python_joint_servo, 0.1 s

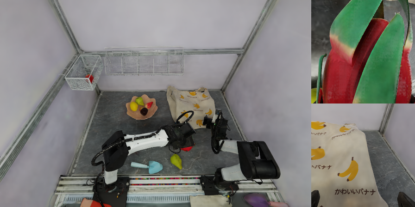R joints 0 83 20 45 15 -1, 376 -350 118, 91 -27 -31, -25 -96 11, 96. L joints -67 107 84 -36 -2 -70, 192 -124 125, 21 -46 -86, 2 -88 47, 76. Camera -121 49 882, 64 0 -77, -1 -100 -1
right.servo_j([-0.006, 1.452, 0.346, 0.782, 0.268, -0.020])
right.gripper.move(0.096)
left.servo_j([-1.164, 1.866, 1.460, -0.628, -0.029, -1.220])
left.gripper.move(0.076)

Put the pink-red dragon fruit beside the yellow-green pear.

left.servo_j([-1.236, 1.811, 1.435, -0.517, -0.036, -1.308])
left.gripper.move(0.073)
